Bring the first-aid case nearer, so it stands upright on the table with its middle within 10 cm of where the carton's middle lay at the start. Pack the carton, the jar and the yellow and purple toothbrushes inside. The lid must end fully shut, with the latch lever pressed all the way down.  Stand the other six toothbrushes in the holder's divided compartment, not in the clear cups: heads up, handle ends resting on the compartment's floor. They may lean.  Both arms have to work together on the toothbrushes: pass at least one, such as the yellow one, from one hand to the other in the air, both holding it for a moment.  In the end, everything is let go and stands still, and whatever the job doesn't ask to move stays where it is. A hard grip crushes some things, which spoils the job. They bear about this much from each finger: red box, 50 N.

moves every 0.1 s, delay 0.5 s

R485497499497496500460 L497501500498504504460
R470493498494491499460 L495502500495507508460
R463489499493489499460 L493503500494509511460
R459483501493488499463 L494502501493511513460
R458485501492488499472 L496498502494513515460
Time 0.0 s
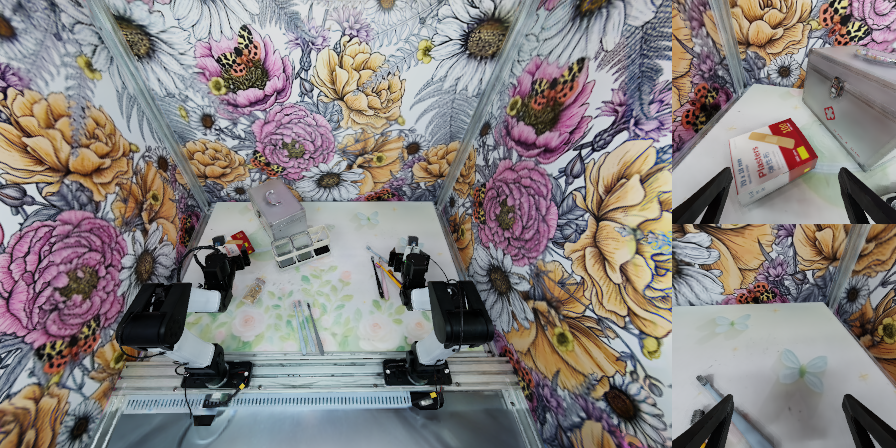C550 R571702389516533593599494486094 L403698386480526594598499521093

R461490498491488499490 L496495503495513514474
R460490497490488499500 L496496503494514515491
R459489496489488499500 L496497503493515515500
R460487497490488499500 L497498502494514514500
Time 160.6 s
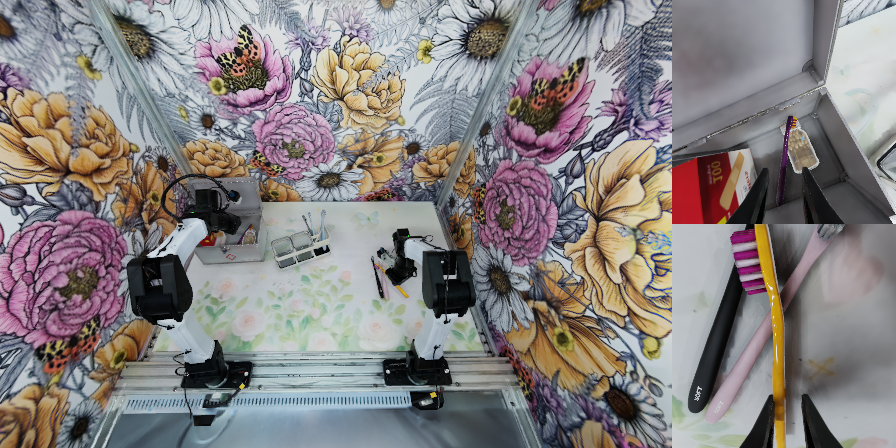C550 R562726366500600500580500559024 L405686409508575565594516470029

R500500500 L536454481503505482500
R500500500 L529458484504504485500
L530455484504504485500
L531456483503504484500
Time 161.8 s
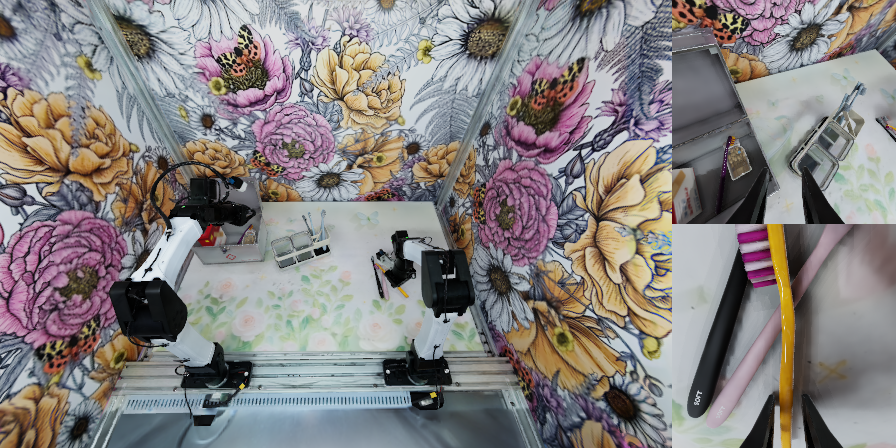C550 R561728365500600499581501559024 L428662399541563566590484459029

L518464488504503488500
L518464488505503490500
L515465489505503491500
L513466490506503492500
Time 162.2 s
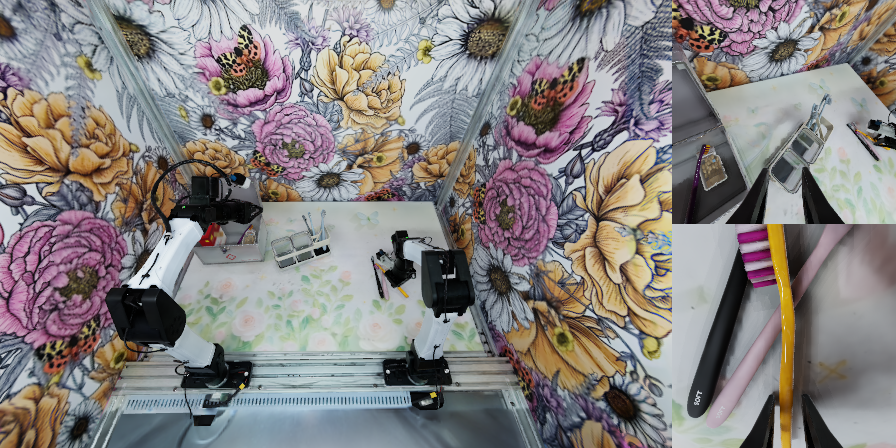C550 R561728365500600499581501559024 L437655396551558564586474455029

L510466491506502493500
L510468490506502493500
L510468490506502493500
L510468490506502493500
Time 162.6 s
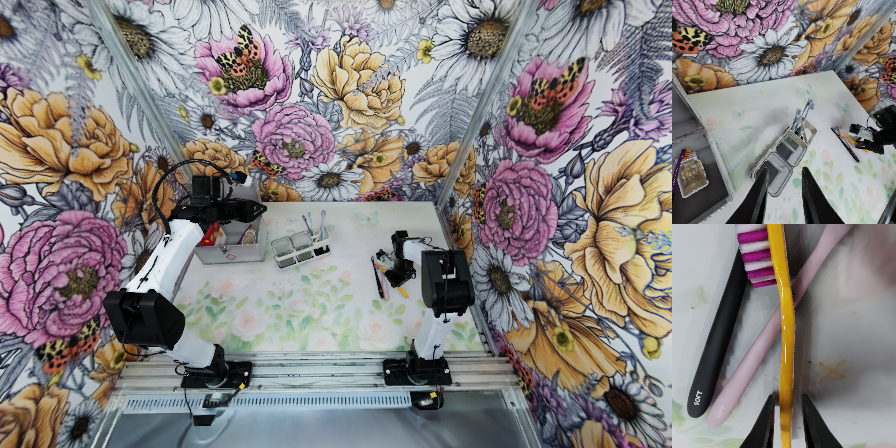C550 R561728365500600499581501559024 L442652394556554563582467454029

L507471491505502494500
L505474491505502495500
L503476492505502496500
L503476492505501497500
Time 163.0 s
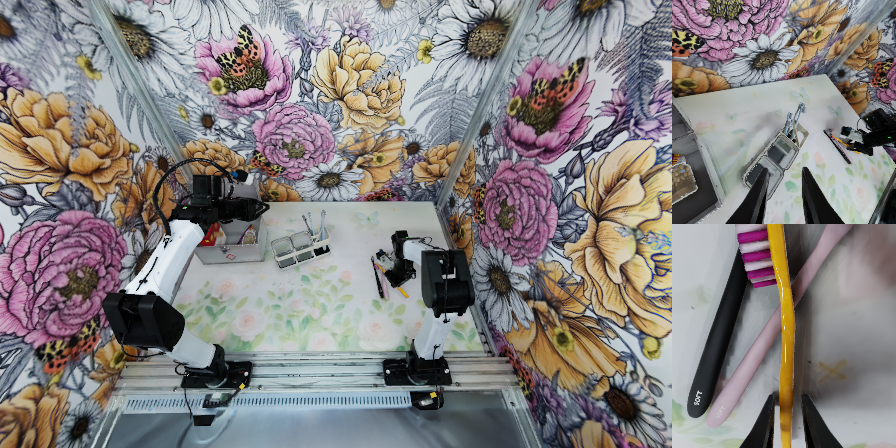C550 R561728365500600499581501559024 L444650394559551562581464453029

L502477493505501497500
L502476493505501497500
L502479493505501497500
L502485495504501498500
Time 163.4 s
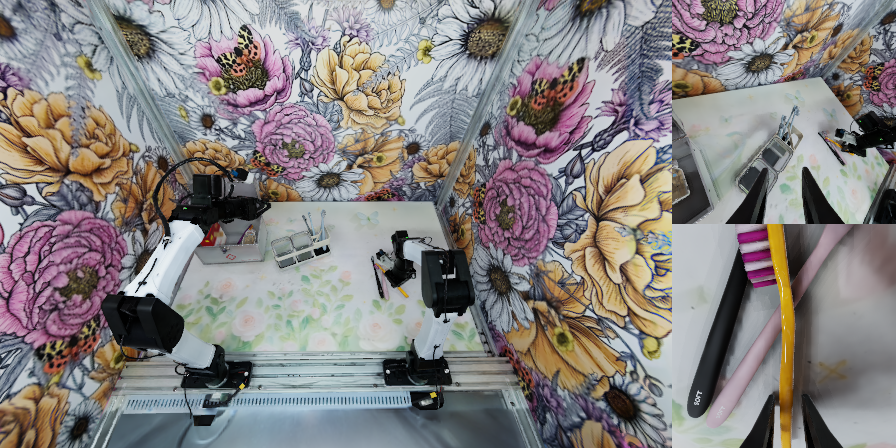C550 R561728365500600499581501559024 L446647393561549562579462452029

L501495498
L500502501
L500505502
L500505502
